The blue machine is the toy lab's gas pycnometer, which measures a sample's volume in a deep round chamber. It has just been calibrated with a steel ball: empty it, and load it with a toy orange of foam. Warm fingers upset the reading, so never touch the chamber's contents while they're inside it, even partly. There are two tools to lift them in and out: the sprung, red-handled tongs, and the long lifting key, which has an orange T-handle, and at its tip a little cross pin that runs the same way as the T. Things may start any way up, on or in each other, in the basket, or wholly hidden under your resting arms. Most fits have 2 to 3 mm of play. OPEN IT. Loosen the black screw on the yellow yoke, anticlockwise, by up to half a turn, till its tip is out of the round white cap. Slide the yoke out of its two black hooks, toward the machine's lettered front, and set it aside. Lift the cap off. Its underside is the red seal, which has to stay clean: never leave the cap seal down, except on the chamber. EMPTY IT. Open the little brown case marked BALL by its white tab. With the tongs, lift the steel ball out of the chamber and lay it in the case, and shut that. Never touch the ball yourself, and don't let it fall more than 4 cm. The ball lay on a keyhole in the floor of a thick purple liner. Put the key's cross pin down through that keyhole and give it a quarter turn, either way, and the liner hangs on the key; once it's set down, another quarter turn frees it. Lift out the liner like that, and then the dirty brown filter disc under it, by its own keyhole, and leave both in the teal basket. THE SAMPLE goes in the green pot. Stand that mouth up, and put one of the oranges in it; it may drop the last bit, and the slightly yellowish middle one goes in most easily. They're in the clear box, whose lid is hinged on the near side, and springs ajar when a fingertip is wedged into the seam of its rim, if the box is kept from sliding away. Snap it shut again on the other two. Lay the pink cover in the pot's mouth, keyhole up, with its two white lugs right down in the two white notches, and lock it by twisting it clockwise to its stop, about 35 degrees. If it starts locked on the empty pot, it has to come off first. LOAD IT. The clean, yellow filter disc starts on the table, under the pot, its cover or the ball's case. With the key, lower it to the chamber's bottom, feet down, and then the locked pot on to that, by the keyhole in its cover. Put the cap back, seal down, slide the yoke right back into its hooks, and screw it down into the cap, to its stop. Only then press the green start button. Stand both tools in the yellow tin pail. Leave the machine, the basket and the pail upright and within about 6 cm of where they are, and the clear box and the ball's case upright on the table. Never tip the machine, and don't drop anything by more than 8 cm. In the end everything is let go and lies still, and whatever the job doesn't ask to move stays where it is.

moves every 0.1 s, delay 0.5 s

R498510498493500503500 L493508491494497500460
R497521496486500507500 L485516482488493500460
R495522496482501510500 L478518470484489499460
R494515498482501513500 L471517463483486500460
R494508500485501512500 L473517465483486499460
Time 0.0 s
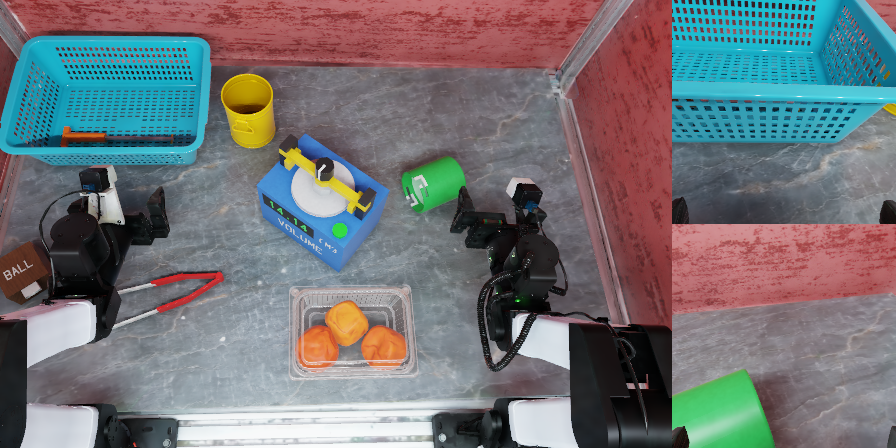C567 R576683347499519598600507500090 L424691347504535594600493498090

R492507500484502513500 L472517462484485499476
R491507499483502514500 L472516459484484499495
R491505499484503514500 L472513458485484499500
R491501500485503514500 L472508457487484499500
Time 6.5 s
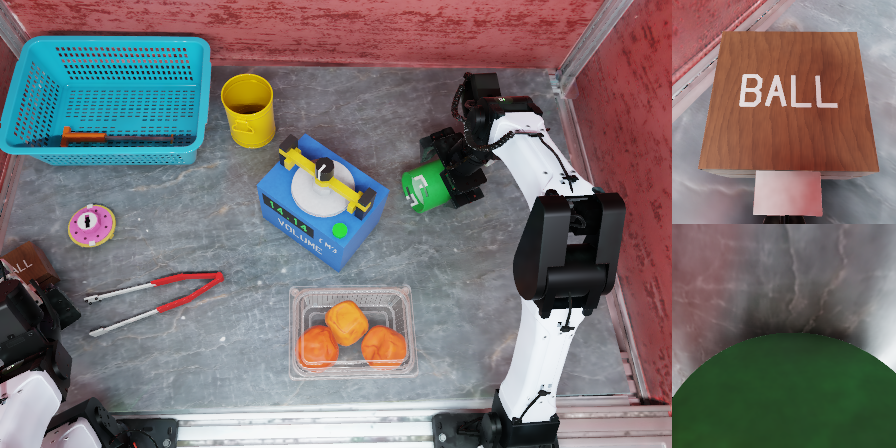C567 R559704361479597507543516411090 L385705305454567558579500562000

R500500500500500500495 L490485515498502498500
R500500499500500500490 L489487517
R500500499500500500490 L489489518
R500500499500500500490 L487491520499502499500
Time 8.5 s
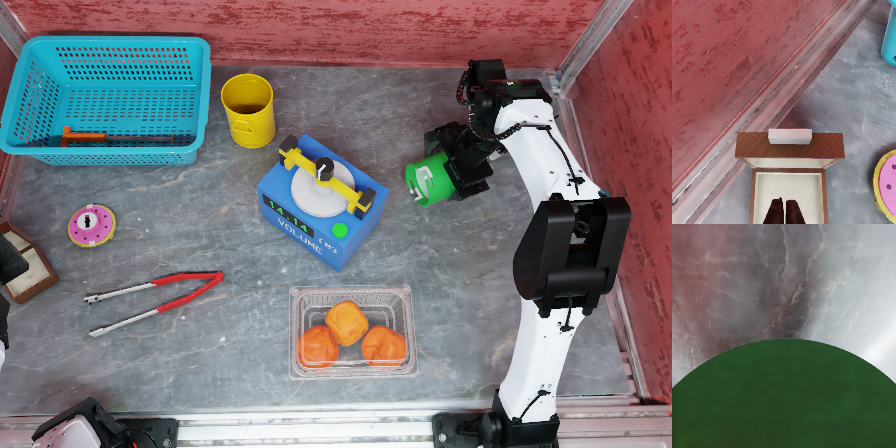C567 R558696359479598502543511410083 L378680314455568558579501561000

R500478505505500501500 L506495493500499499500
R500478505505500501500 L505493495
R501478506506500500500 L505491496502500500500
R501478507506500500500 L505490497
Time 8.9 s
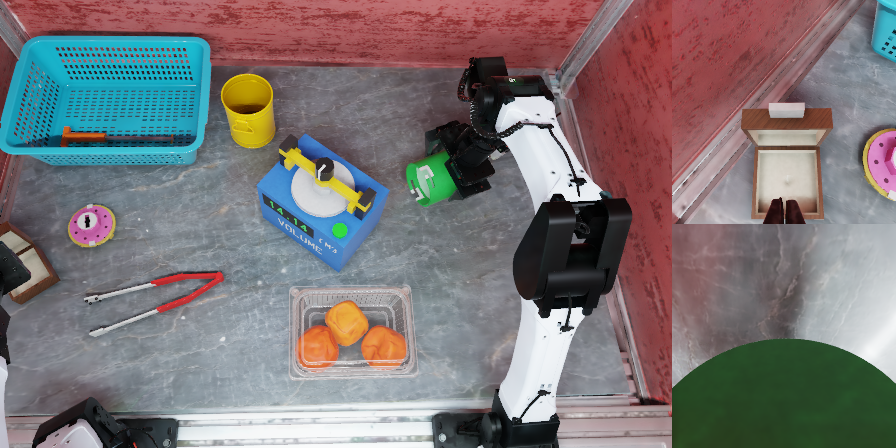C567 R558694359479598502543511410083 L381676310455568557579501561000

R501480506506500500500 L505490497503500500500
R501484503504500500500 L504493498
R501488501 L504496498
R501494501 L504499498
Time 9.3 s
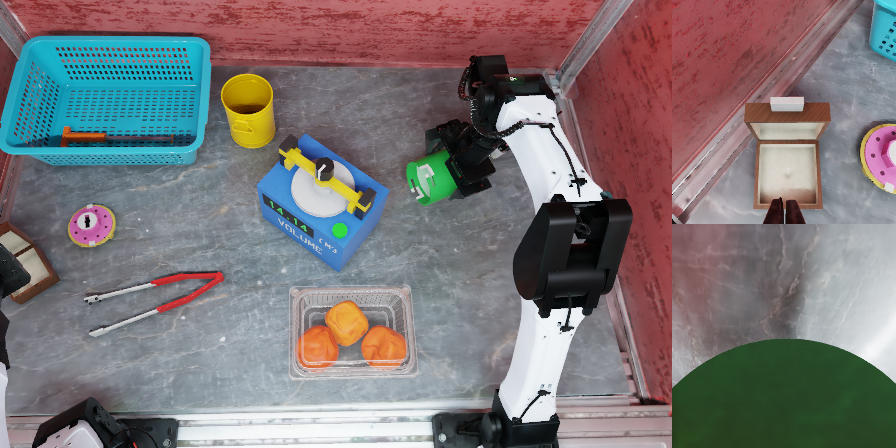C567 R558694359479598502543511410083 L382674309455568558579501561000

L504499498
R501502500 L504499498
R501502500 L504499498
R500502500 L503499499
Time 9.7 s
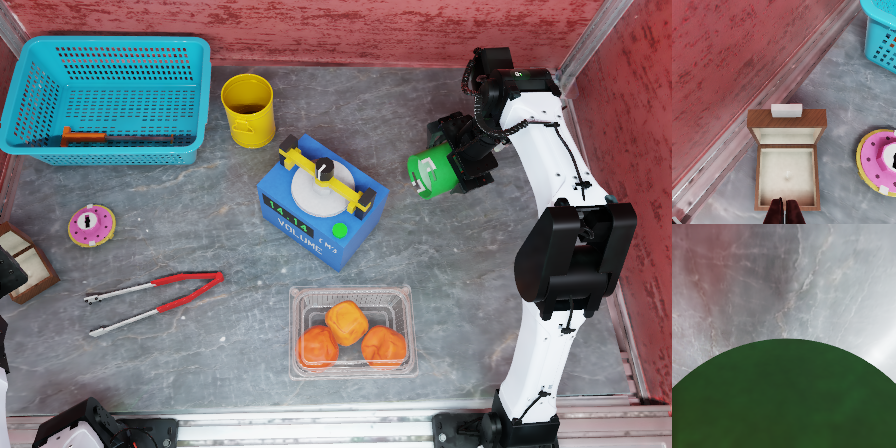C567 R558689360479598506543515411083 L382672309454566559579501561000

R500502500 L502500500
R500502500
R500502500
R500502500
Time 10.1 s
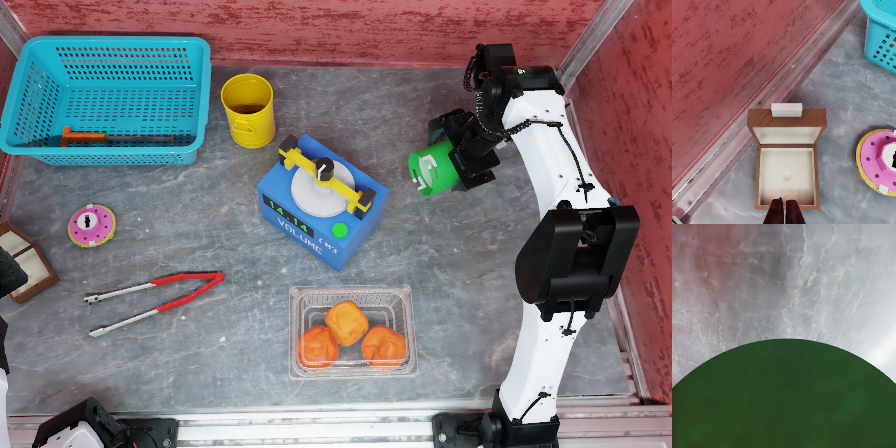C567 R558688360479598507543515411083 L382672308454566559579501561000

R500502500
R500502500
R498492497500499502500 L508499502500504501524
R496483493499499503500 L516498503500507501524
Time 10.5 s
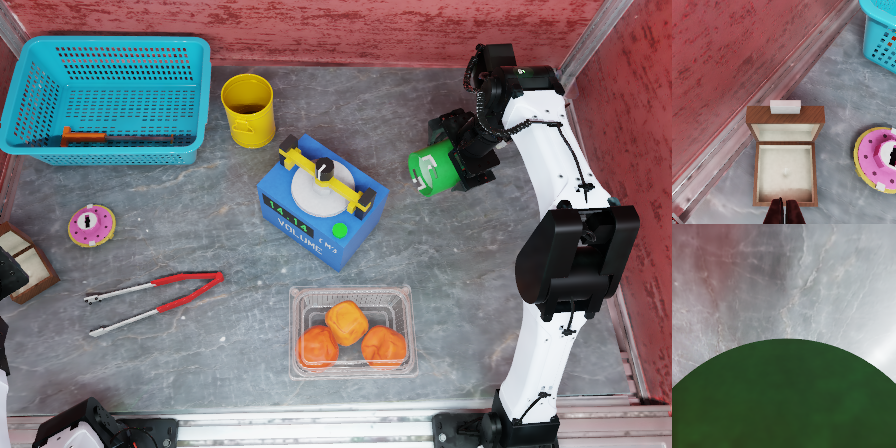C567 R558688360479598507543515411083 L383672308454566559579500561000

R493468492501499504500 L526496504500512501526
R489455493503499506500 L532496504499514501512
R488450493505499506500 L533497503499515501507
R485448492506498508500 L535497503499516502500
R482451490505498508500 L535496502499516503500
R479453490505498509500 L535496502499516503500
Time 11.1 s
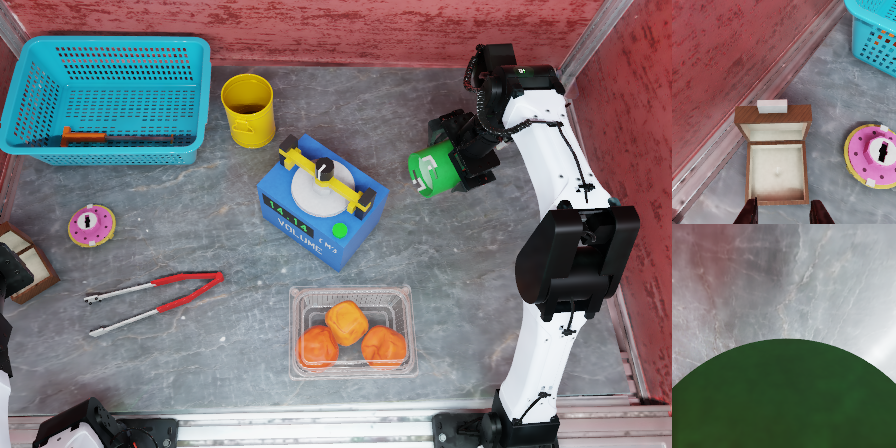C567 R557685360477597506543516411083 L388670310458565564584500555031

R475456487505497510500 L535495501500516503500
R471457484505497511500 L534494500500515503500
R470457484506497511500 L533494500500515504500
R467460481505496512500 L533494499500515504500
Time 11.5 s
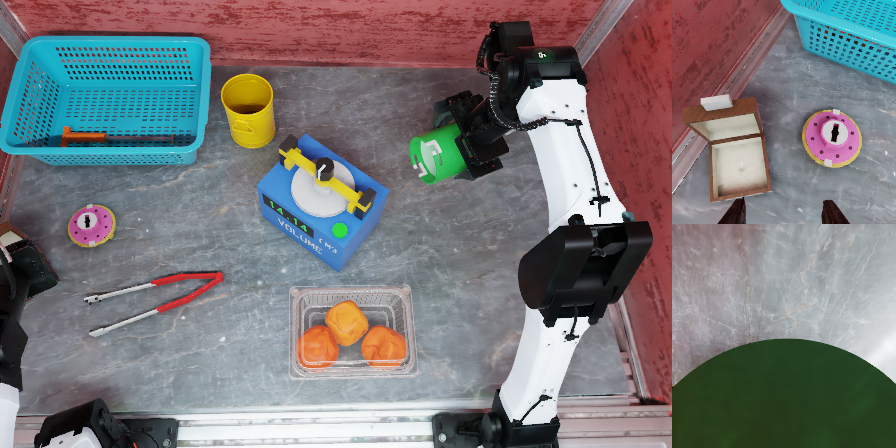C567 R555669359471595513542525413083 L401668312470564571592499539034

R465464477504496513500 L533494498501514504500
R465468475503496513500 L532495497501514504500
R464475471501496513500 L532494496501513504500
R463480470500496513500 L532493496501513503500
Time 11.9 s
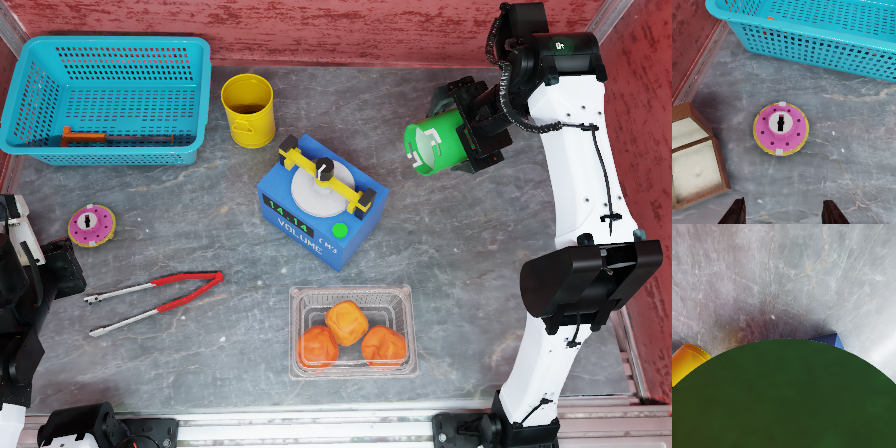C567 R549659356464592516542531415083 L412666313483562576597499523034

R463484471499496513500 L532492496502513503500
R463486472499496513500 L531493496502512502500
R464487472499496513500 L532494495502512502500
R465488471499495513500 L532493495502512502500
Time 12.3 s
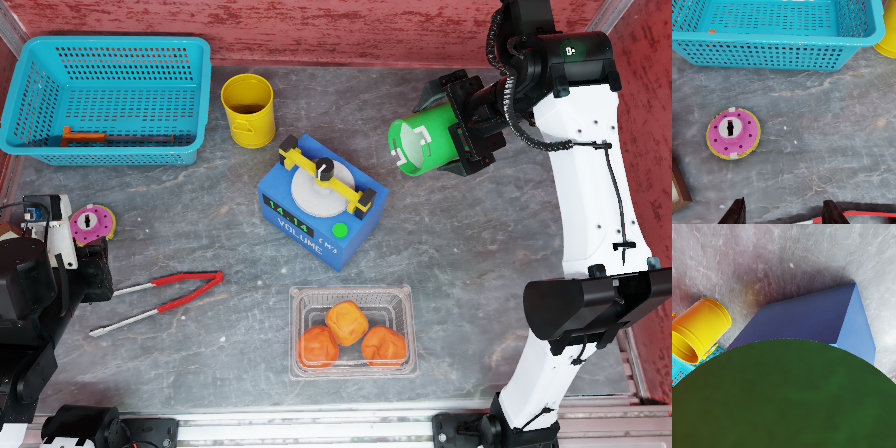C567 R540648348454587518541539418083 L425663312497560580600501503034

R466491469498495512500 L533492494503512502500
R466494468498495511500 L533493493503512502500
R468497468497495510500 L532494493503512501500
R470503468496495509500 L531493494503512501500
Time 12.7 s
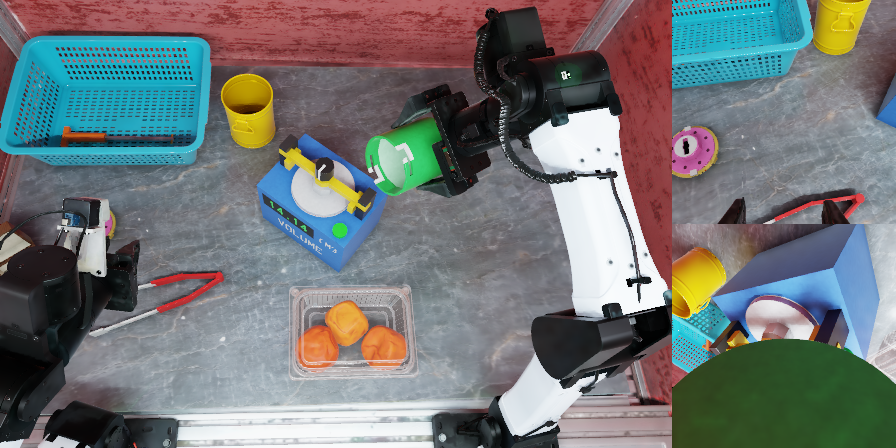C567 R530645337445583514541541418083 L438660310512558581599502484034

R473507468495495509500 L531491494503512500500
R475512467494495508500 L534489494504512500500
R478516467493495507500 L534488492504513499500
R480519468493495506500 L534488491505513499500
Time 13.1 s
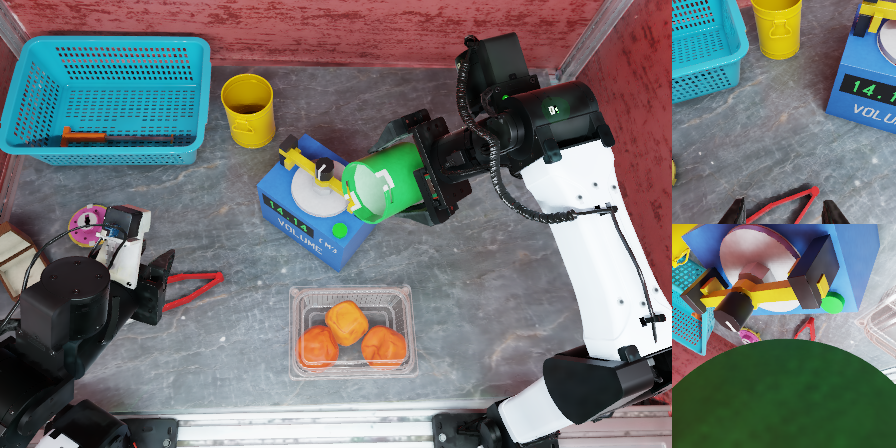C567 R522643325439579508542541419083 L451658307527556578594503466034

R482522468493496505500 L533488491505513499500
R485525470493496503500 L535488489505514499500
R487527471492497503500 L535488489505514499500
R489527474493497502500 L534488488505514499500
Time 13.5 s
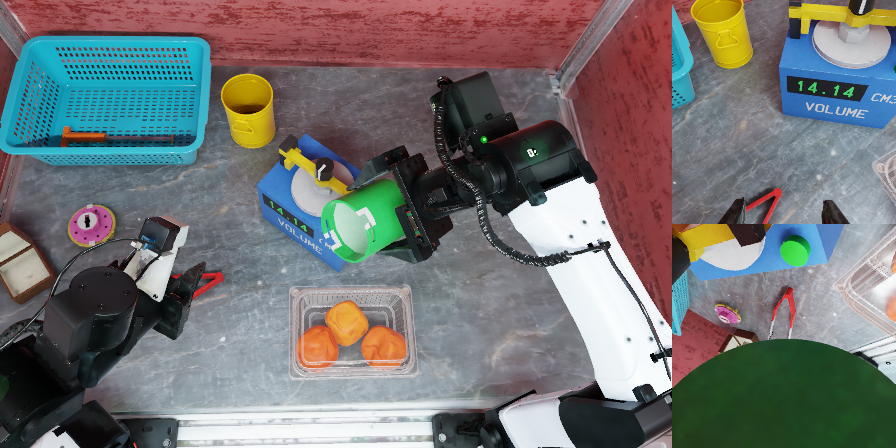C567 R516648312435576499544536418083 L463656303540556573587503450034

R490518484495498503500 L523491494505510499500
R491512490497498503500 L522490493505510499500
R492508494498499503500 L521492493504510499500
R493509491498498503500 L524491490504511499500
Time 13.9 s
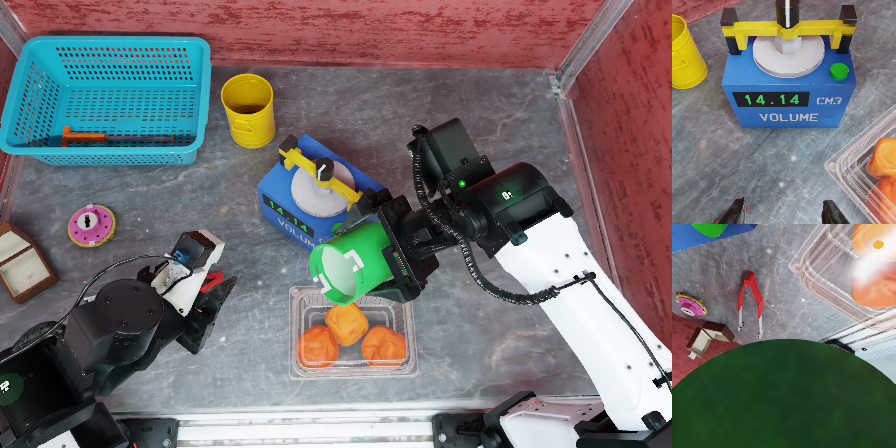C567 R513656301436576489548529417083 L474653298552554566578503437034

R494509490497498502500 L521490491504510499500
R495507492497498502500 L518492493504509499500
R495505494498499502500 L514494496503507499500
R495503495498499503500 L512495497503505499500
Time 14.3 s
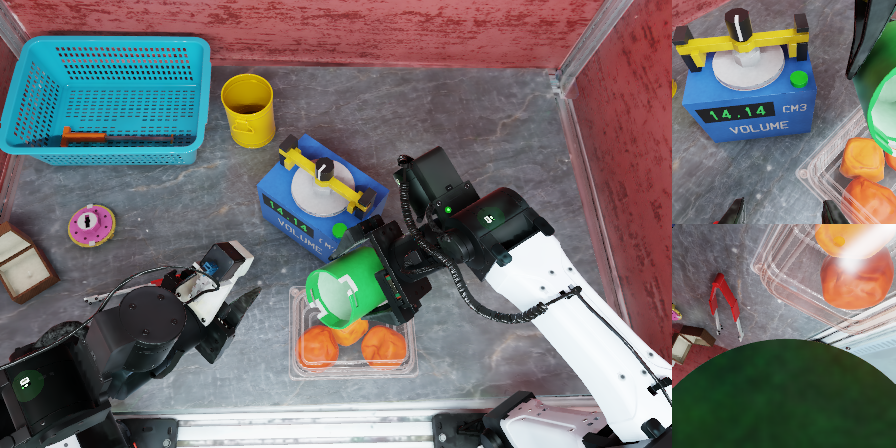C567 R512662297437576486549525416083 L481652295558554561570505429034

R495502496499499503500 L512495497503505499500
R495500497499499503500 L512494496503506499500
R495500497499498503500 L511494497503505499500
R495501497499498502500 L512494497503506499500
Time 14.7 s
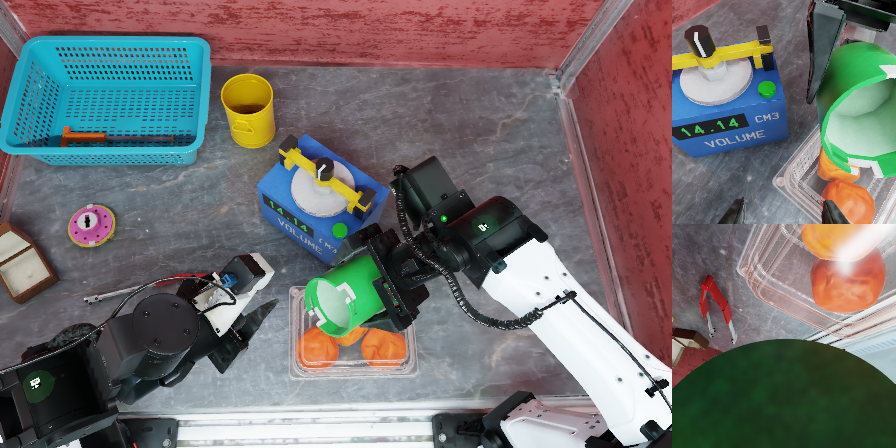C567 R512665295437576484549523416083 L486651292564553556564505423034

R496501497 L510495498503505499500
R497501498 L508496500503503499500
R498501499 L506496500503502499500
L505497501503502500500
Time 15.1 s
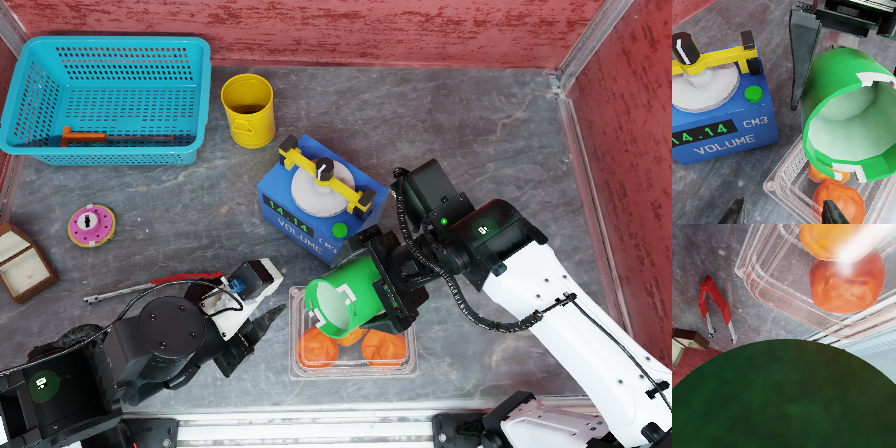C567 R512665294437576484549523416083 L488650290566552554561505421034

L504497502503501500500
L503497503
L502497502
L501498502
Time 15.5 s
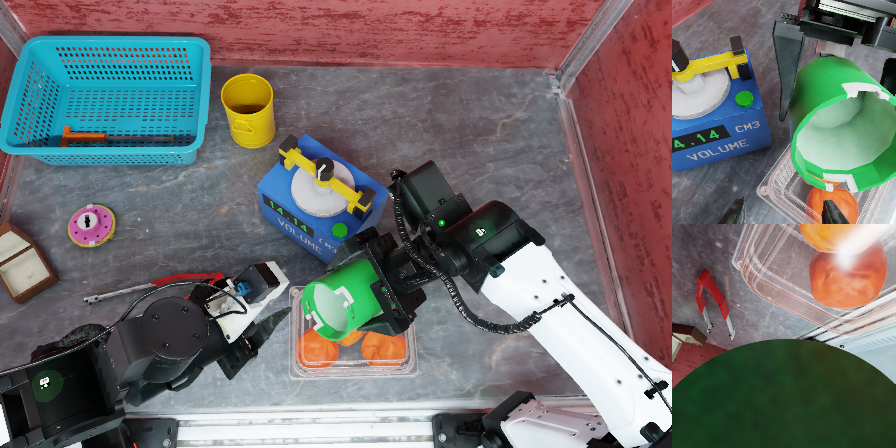C567 R511665294436575483550523416083 L490650289568552552559505419034

hold
hold
hold
hold
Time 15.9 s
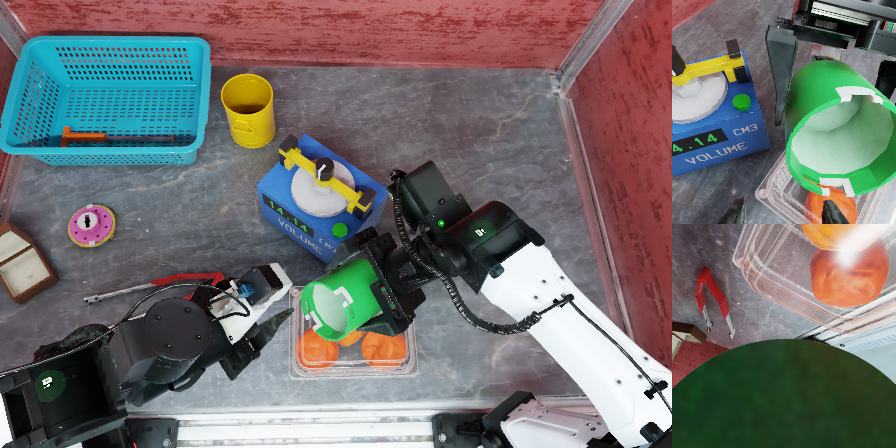C567 R511665294436575483550524417083 L491649289568551552558506419034

hold
hold
hold
L503502502501500500500
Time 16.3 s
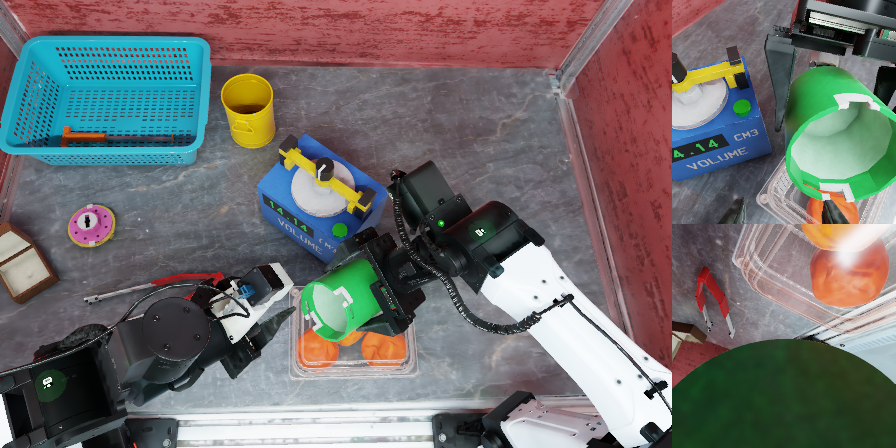C567 R511665294436575483550524417083 L491649289569550553558507419034

L506502504502500499500
L511506507503501500500
L515511509503501500500
L515517510503501502500
L513519511
L509515509
L508511508
L506510507
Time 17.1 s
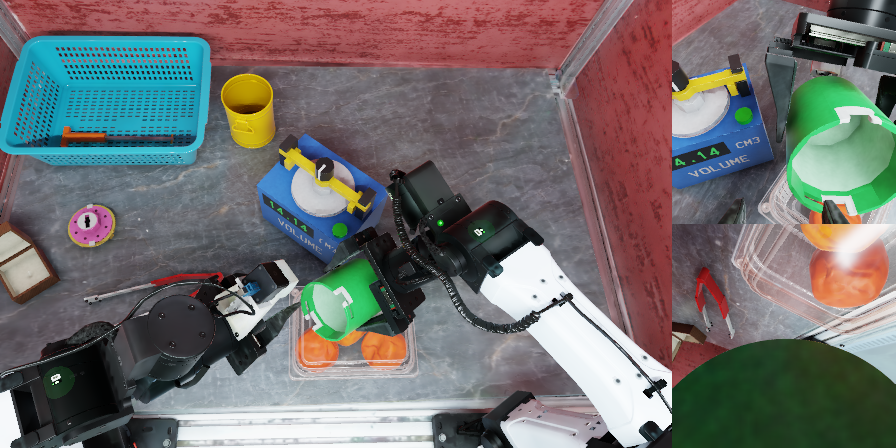C567 R511665294436575482550523417083 L494648291569548554557509419034

L505511507
L505513506
L503512504
L504513503
